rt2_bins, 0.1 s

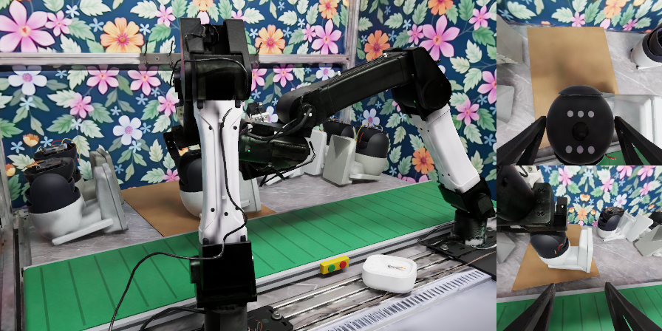R 281 73 176, 91 -19 -37, -15 -98 14, 70. L 451 139 161, 55 -21 -81, -14 -98 16, 92. Camera -436 544 411, 81 -51 -27, -53 -85 1

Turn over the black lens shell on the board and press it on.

0 128 128 128 128 128 128 71 128 128 128 128 128 128 42
